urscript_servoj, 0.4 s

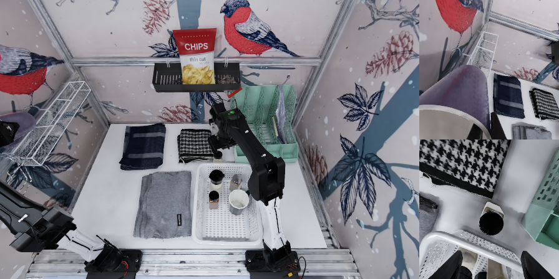R joints 25 124 127 -80 2 0, 422 -110 174, 20 10 -97, 41 -91 0, 62. L joints 59 94 137 -82 46 16, 274 512 476, 90 8 -44, 20 -96 22, 7. Camera -121 -63 896, 63 0 -77, 0 -100 0
servoj([0.4349, 2.1664, 2.2189, -1.3886, 0.0284, 0.0011]) # right
rq_move(73) # right
servoj([1.0335, 1.6405, 2.3995, -1.4376, 0.8072, 0.2815]) # left
rq_move(236) # left

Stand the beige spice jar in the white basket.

servoj([0.4362, 2.1691, 2.0040, -1.1701, 0.0311, 0.0021]) # right
rq_move(69) # right
servoj([0.9090, 1.5049, 2.3361, -1.4824, 0.7070, 0.2334]) # left
rq_move(255) # left
